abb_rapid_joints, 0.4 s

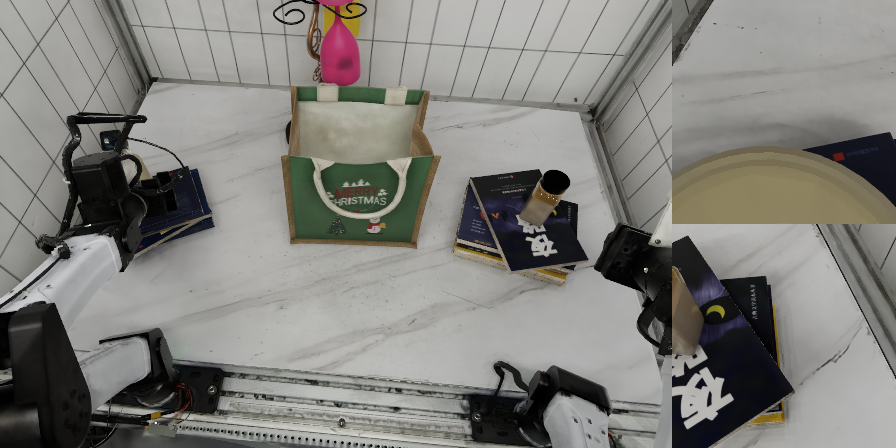R joints -21 34 53 -59 -1 -1, 187 -373 241, 72 -26 -65, -33 -94 0, 60. L joints 16 61 25 5 -3 -1, 318 400 122, 81 27 -52, 31 -95 -2, 85. Camera -137 5 742, 54 5 -84, 9 -100 1
T_ROB_R: MoveAbsJ [-20.9,34.0,53.5,-59.0,-0.7,-0.7], vmax, fine, tool0;
T_ROB_R: g_MoveTo 59.9;
T_ROB_L: MoveAbsJ [15.8,61.2,25.1,4.6,-2.7,-0.7], vmax, fine, tool0;
T_ROB_L: g_MoveTo 85.2;

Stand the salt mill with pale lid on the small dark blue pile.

T_ROB_R: g_MoveTo 60.3;
T_ROB_L: MoveAbsJ [15.6,36.8,26.1,-21.1,-1.4,-1.5], vmax, fine, tool0;
T_ROB_L: g_MoveTo 86.4;
